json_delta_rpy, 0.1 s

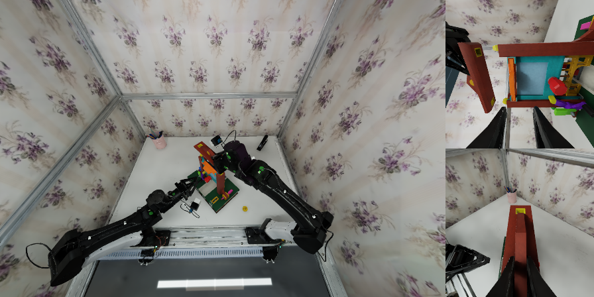R 264 -42 361, 65 58 -48, 66 -75 -1, 14. L 211 58 234, 66 -75 1, 3 1 -100, 35. Camera -128 -71 883, 65 -1 -76, -2 -100 0

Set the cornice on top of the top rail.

{"right": {"position": {"x": -2.6, "y": 0.4, "z": -2.2}, "grip": 0.00}, "left": {"grip": 0.43}}
